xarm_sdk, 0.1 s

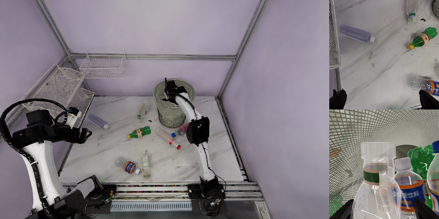R 505 -91 138, 31 23 -92, 28 -95 -14, 78. L 215 344 294, 57 -14 -81, -24 -97 0, 92. Camera -122 -56 880, 63 -2 -77, -1 -100 2
right.set_servo_cartesian([504.9, -91.2, 138.5, -171.3, -21.0, 13.5])
right.set_gripper_position(712)
left.set_servo_cartesian([215.4, 344.1, 293.7, 179.8, -36.2, -13.7])
left.set_gripper_position(847)

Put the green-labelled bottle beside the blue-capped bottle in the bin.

right.set_servo_cartesian([509.0, -94.0, 180.0, -168.7, -26.0, 12.0])
right.set_gripper_position(718)
left.set_servo_cartesian([215.4, 343.8, 293.6, 179.8, -36.2, -13.7])
left.set_gripper_position(850)
